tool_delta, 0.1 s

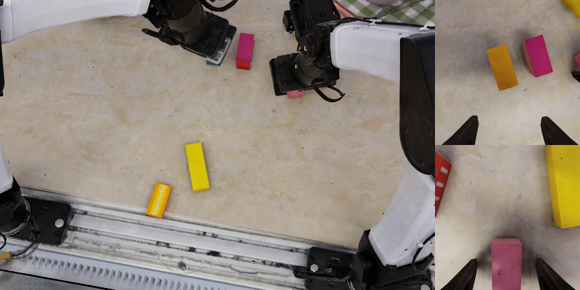R 160 700 448, -7 94 33, 98 1 21, 64. L -15 614 467, 20 93 31, 88 -3 -47, 66. Camera 717, 1 92 40, 100 -1 0

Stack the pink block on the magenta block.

R500500500500500500497 L471518488488503529499
